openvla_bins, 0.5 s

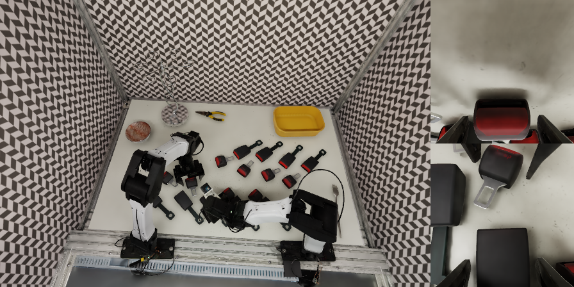R -21 252 962, -42 0 91, 76 -55 35, 72. L -105 164 1010, 9 72 69, 96 -26 14, 72. Camera 971, 0 -53 -85

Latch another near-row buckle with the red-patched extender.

128 128 128 128 128 128 193 128 128 128 128 128 128 192
